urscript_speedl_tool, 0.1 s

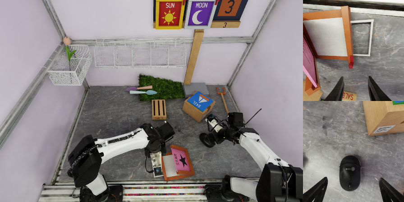R 342 788 404, -28 85 45, 82 -3 57, 90. L 28 776 288, 14 99 7, -99 15 -9, 41. Camera 877, 0 77 63, 100 0 0

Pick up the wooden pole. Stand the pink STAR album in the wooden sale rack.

speedl(in_tool([-0.001, 0.101, -0.056, -0.26, 0.14, 0.28]), a=5) # right
rq_move(1) # right
speedl(in_tool([0.046, -0.037, 0.000, 0.61, 0.04, -0.09]), a=5) # left
rq_move(137) # left
